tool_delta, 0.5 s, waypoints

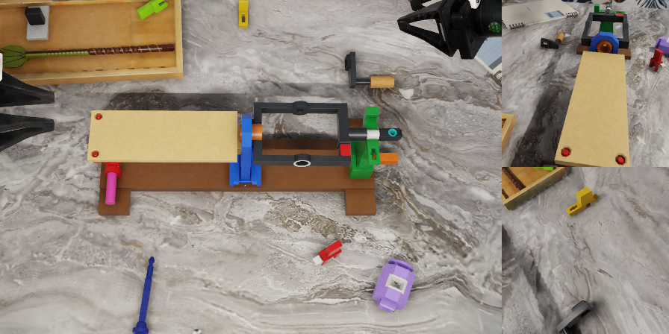R 225 692 480, -74 58 36, 54 18 82, 36. L -218 669 327, 96 26 12, 13 -1 -99, 28. Camera 834, 2 93 36, 100 -3 0

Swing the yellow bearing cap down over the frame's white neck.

R532478645439495538501 L500500500500500500501
